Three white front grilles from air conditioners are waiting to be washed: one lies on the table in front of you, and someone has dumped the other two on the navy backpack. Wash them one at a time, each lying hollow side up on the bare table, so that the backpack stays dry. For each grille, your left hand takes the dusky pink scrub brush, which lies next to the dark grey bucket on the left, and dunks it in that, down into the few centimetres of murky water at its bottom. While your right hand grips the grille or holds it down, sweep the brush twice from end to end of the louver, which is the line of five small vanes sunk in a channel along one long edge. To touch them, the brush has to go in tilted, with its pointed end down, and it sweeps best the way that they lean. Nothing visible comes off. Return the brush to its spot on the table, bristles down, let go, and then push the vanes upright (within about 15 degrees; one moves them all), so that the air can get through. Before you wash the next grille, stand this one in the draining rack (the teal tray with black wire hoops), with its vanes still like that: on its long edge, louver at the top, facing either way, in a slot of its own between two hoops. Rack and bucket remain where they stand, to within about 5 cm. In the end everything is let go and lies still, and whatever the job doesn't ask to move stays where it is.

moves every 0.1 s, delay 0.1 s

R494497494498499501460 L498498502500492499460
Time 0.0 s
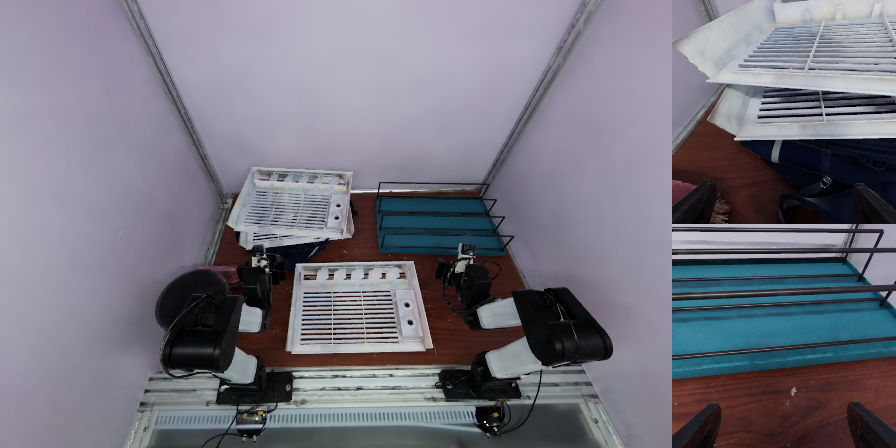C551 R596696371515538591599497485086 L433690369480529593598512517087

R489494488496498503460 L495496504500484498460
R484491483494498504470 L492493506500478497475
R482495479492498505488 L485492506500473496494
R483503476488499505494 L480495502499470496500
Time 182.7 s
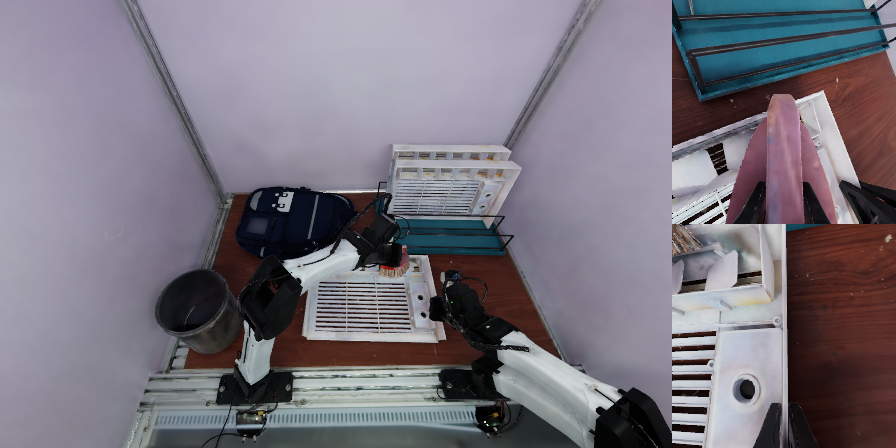C551 R572704339487573567598520498004 L543683364556575534581459459019

R500504497 L527476494499509496490
R500504497 L516449495501506497490
R500504497 L505443494501503500490
R500504497 L497470490498503504490
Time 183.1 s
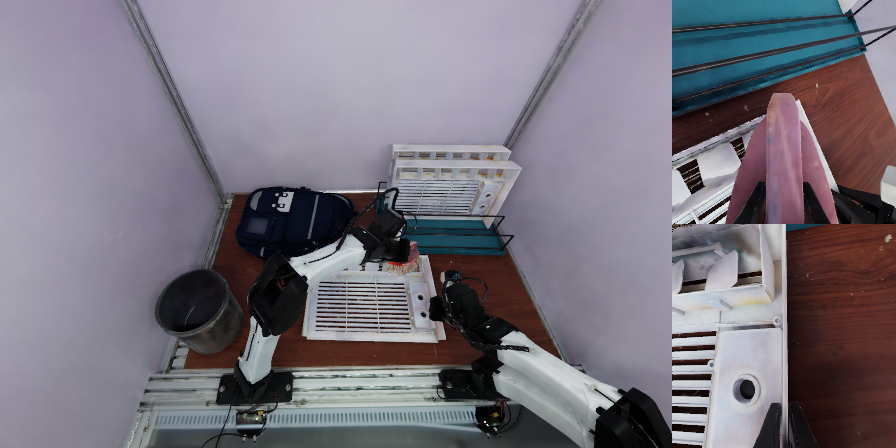C551 R572704339487573567598520498004 L549673366561572533577455455019

R500504497 L494490487497503505490
R500504497 L496499489498503504490
R500504497 L498499491499503503490
R500504497 L501497493
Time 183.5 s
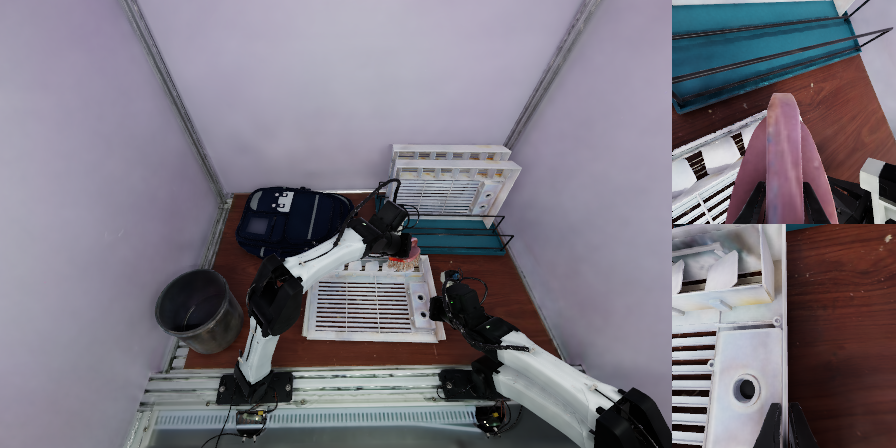C551 R572704339487573567598520498004 L547669364559574532579456456019

R500504497 L502495494
R500504497 L503494495
R500504497 L504493497
R500504497 L503493499
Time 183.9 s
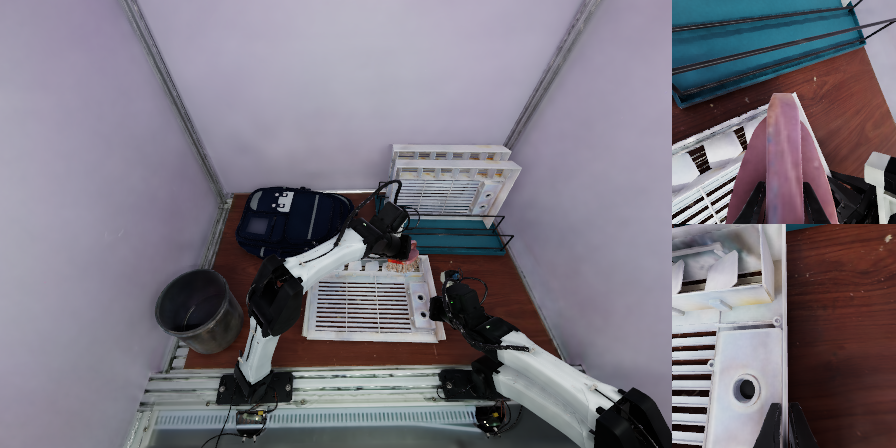C551 R572704339487573567598520498004 L547670363558576530579458455019

R500504497 L502494500
R500504497 L501496500
R500504497 L501497500
R500504497
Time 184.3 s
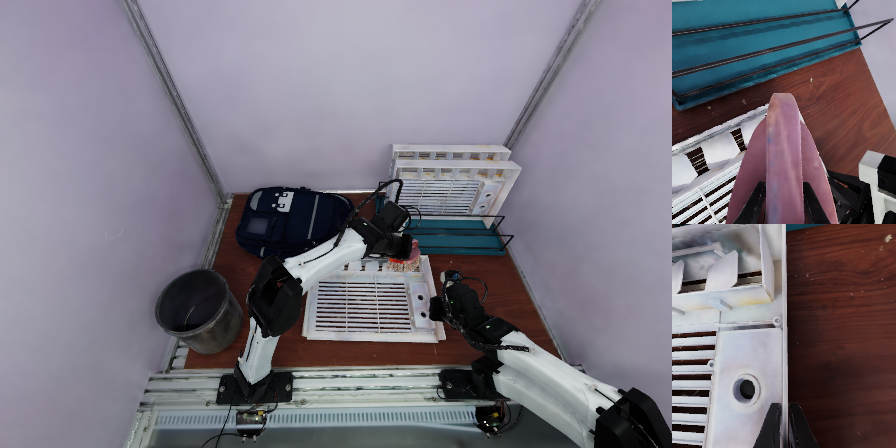C551 R572704339487573567598520498004 L547669363558575530578458454019

R500504497
R500504497
R500504497
R500504497
R500504497499500500527 L485499504501493502490
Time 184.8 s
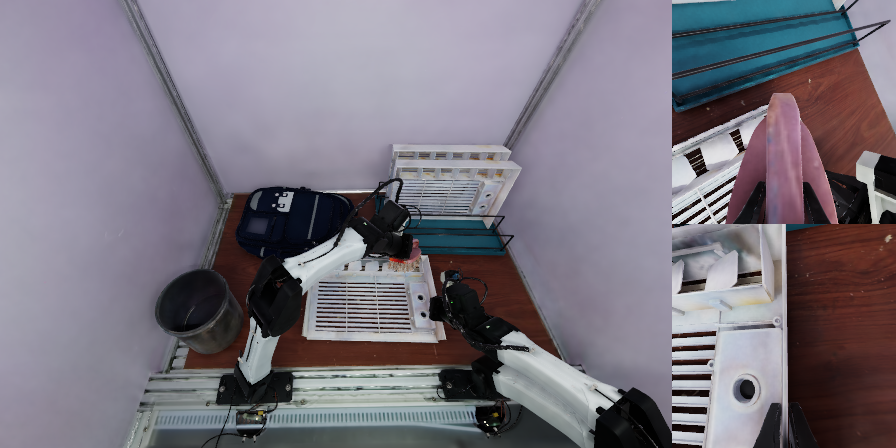C551 R572704339487573567598520498004 L548668363559575530578457454019

R500504497499500500527 L470497508501487505490
R499498503502501500518 L465497510502485506490
R500500500500500500500 L500500500500500500490
L500500500500500500490
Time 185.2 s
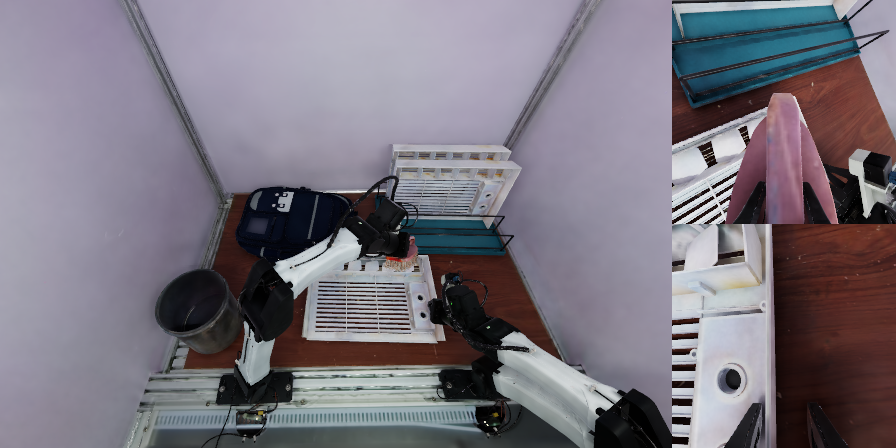C551 R573706336489576564598518497029 L544663362557574535580459457019

L501507501
L498511504
L498511504
R499495499 L483512506500492505490
R499491499 L468514508500485507490
R499484497500500500506 L456516508501480510490
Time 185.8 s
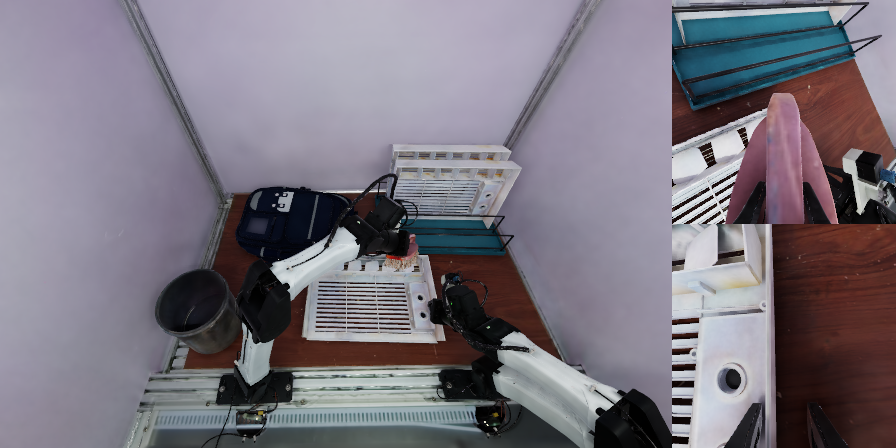C551 R573706336488576563598518497029 L543662362557574536580459457019

R499477499501500500506 L449512510502476510490
R499468502 L445509513503474510490
R498458507506500501500 L442510514503473510490
R495449515510499501500 L441513514503473511490
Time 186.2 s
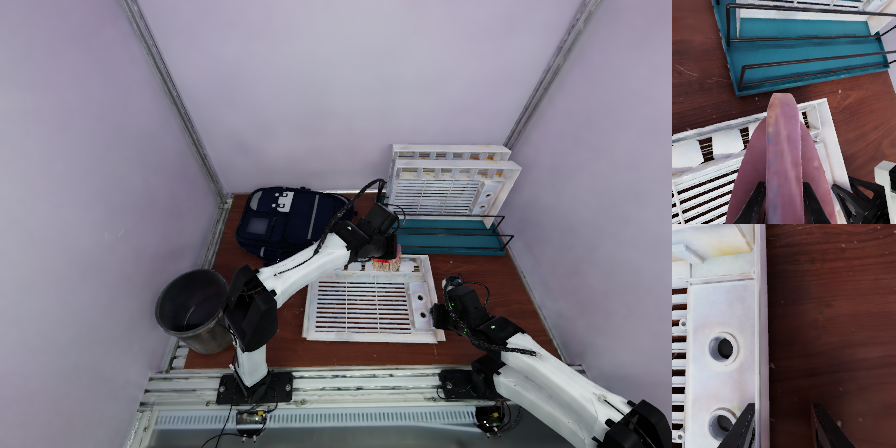C551 R575706329489584554599515496035 L531664362544577546589466471019

R492441524514498501500 L440515513503473512490
R488440533516494501500 L440516512503473512490
R484440541518491501500 L439516511503472513490
R480445546518488501500 L438515510503472513490
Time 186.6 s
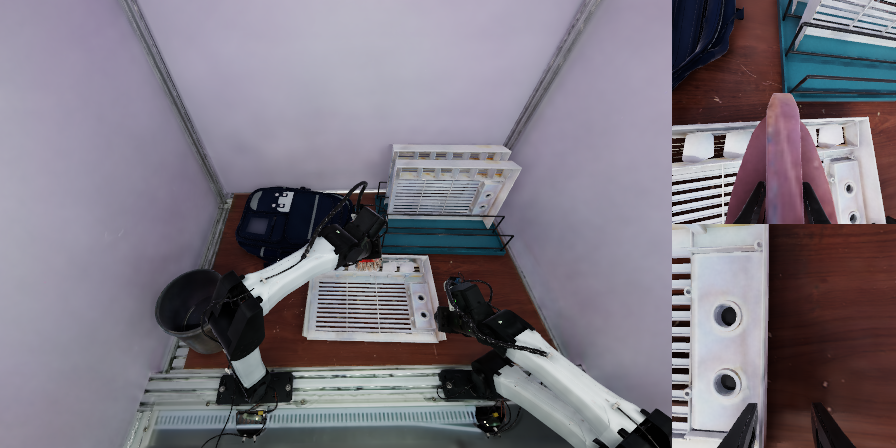C551 R575701325490590543600510503035 L515665364525578557596475493019

R477447550519486501500 L437514510503472513490
R480450549522490503500 L451513507502479510490
R478451552523489503500 L450513506502479510490
R477452553522488503500 L447513505503478511490
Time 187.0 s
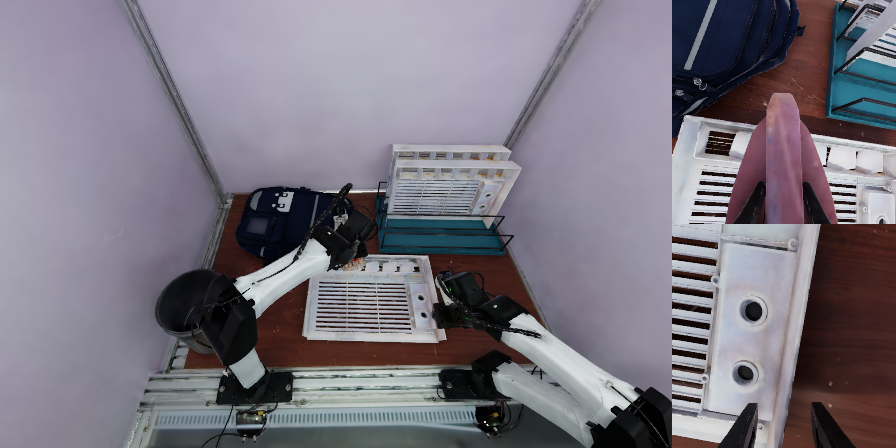C551 R573699325489593536599506515035 L504666366510578562598480510019

R479451554523491504500 L455512504502482510490
R477453555523489503500 L451512504502480511490
R476455555522488503500 L448511503503479512490
R478455554524491504500 L455511501502482511490
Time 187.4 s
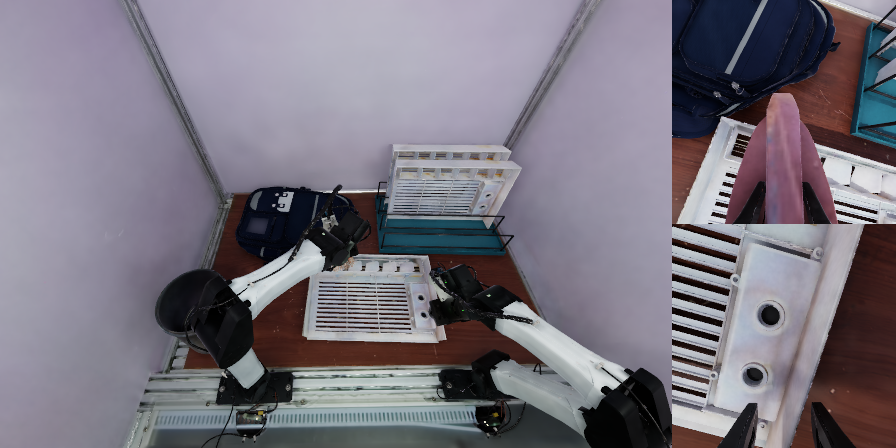C551 R570698327488595530596504526035 L495668367497577564596484523019

R476455556523489504500 L450511501502481512490
R477456554525492506500 L461509500502485510490
R477455554526495508500 L468509499501489509490
R478455553528497510500 L477508499501492508490
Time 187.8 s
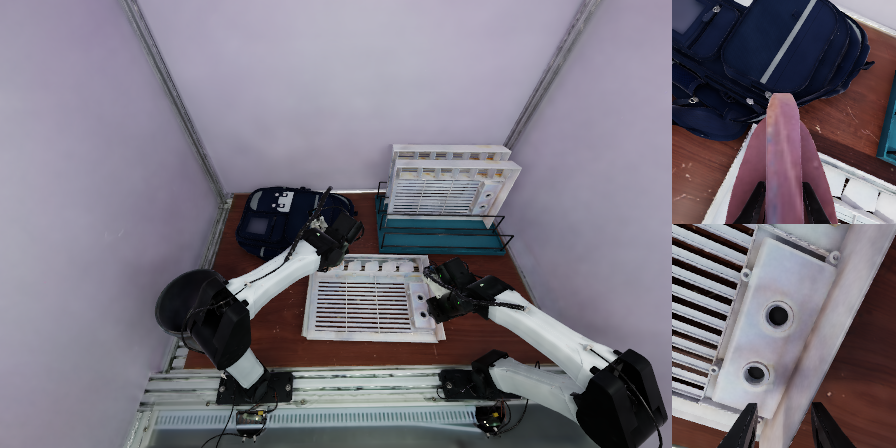C551 R569698328490597524593501536035 L486669367486576564593488535019

R478456553528499510500 L481507499501494507490
R478455553528499511500 L482507499500494507490
R478455553528500511500 L482507499500494507490
R475457556525495509500 L470507500501489508490
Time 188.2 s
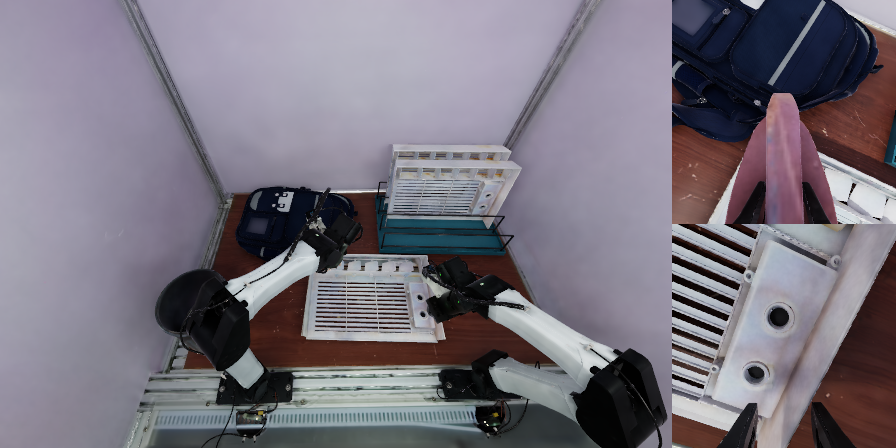C551 R568695330488595527593501538035 L484669367482575564592490538019

R474466551519490505500 L459508500502485509490
R476480542512486500500 L451508500503482510490
R478489535507485498500 L450505499504481509490
R478490532507483497500 L451502499505480509490
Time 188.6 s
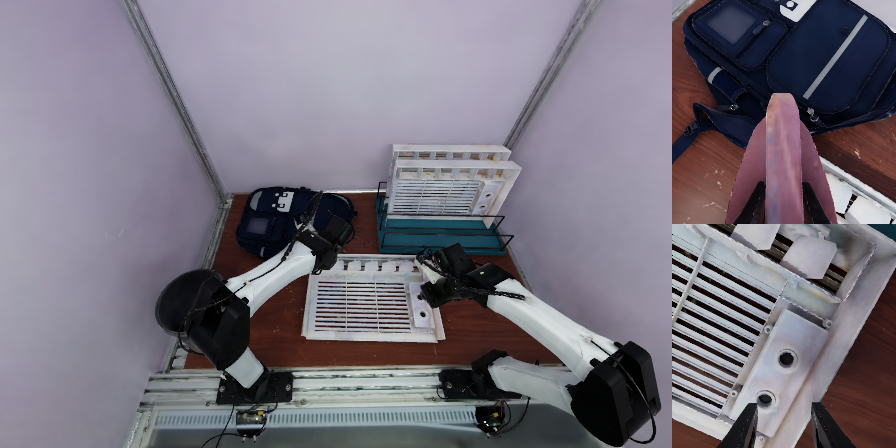C551 R563689339483594531588500548035 L471672367465572561585497552019

R477489532506482497500 L451502499505480509490
R477491530505482497500 L451503498504480509490
R478493529505482497500 L450504497504481509490
R478494527504482497500 L450505497504481509490
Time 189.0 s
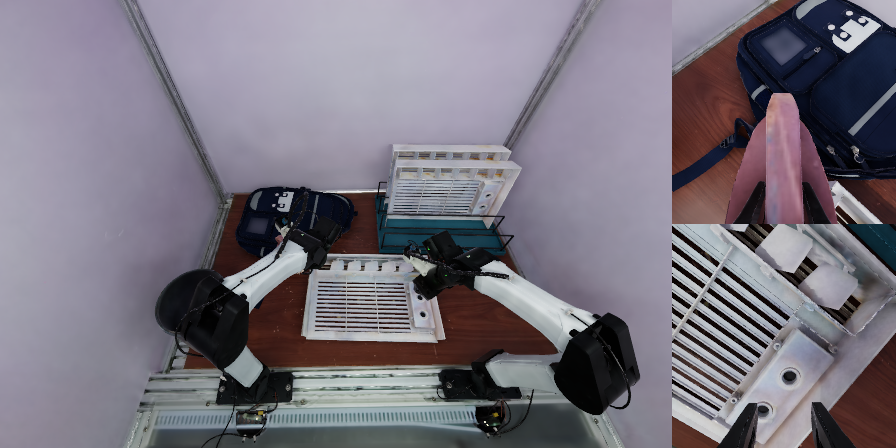C551 R558688343483595526579498561035 L458673367451567556574499567019

R478495526504481497500 L451505496504481510490
R478495527504481496500 L452504497504481510490
R478497526503481496500 L453505498504481510490
R478498526503482496500 L453508497503481510490
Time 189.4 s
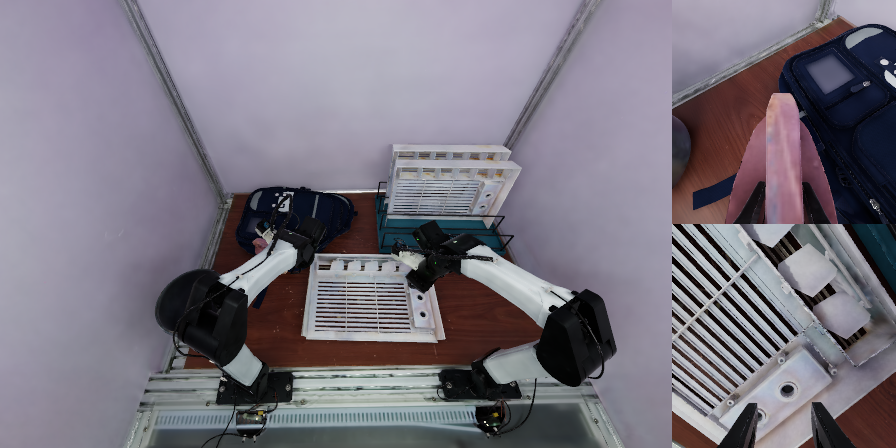C551 R553687348484597518565497576035 L441674366434559546557500582019

R479499525503482496500 L453512497502482511490
R479500524502481496500 L454515497501482511490
R479501524502481496500 L455516497501482511490
R479502525502481496500 L456516498501483510490
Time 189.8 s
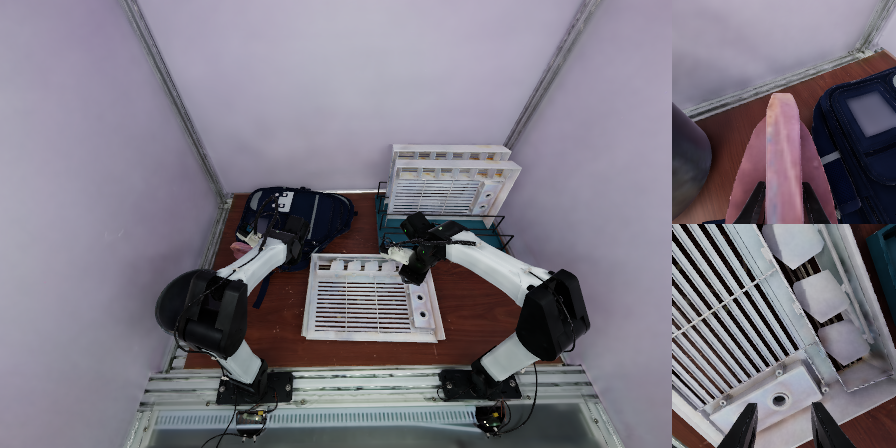C551 R549687351487598511551497586035 L428676366423553535542500591019

R480504523502481496500 L457518497501483510490
R480504523501481496500 L457519496501484510490
R481506522501481496500 L459523495500485509490
R481507523501482496500 L460525494499486509490
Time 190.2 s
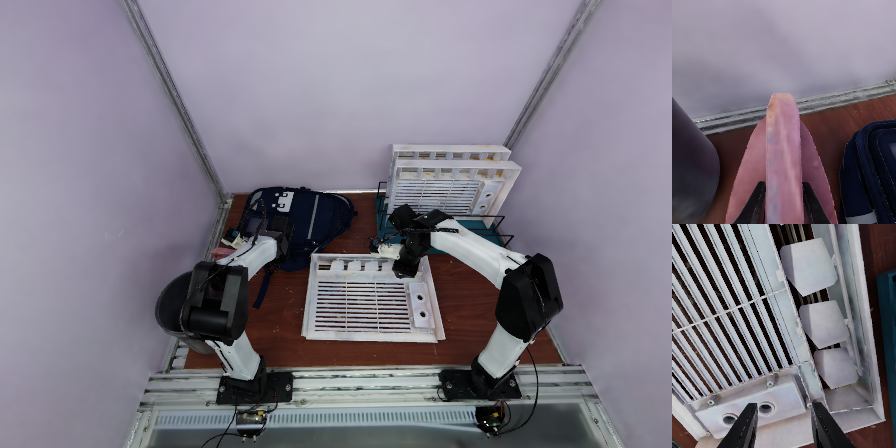C551 R543687356491599504532499595035 L412681365414546520522498598019

R485507518502487497500 L474519496499491507490
R486508517503488497500 L478519497498492507490
R487509516503488497500 L481519498498493506490
R487509519503488497500 L478521497498493506490
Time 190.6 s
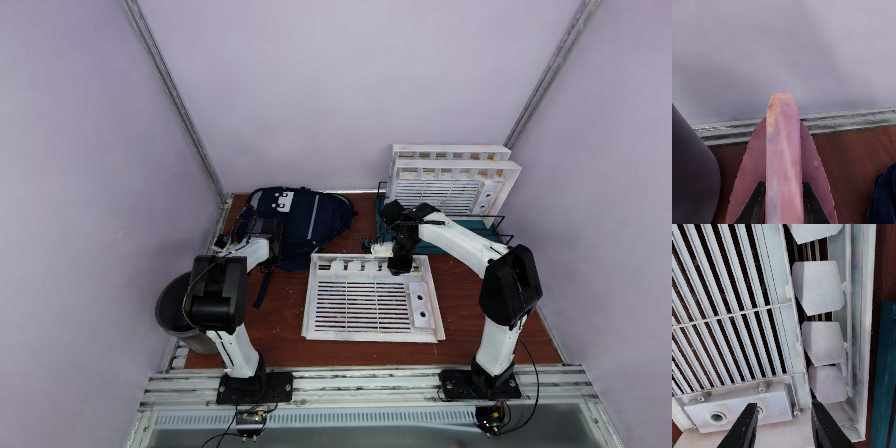C551 R541687357493600500521501598035 L405686364411543513513497599019

R489509518504491498500 L482518496497494505490
R491509517504493498500 L488516496497496504490
R491509516505494498500 L493516498496498504490
R490509518505494498500 L494518498495498503490
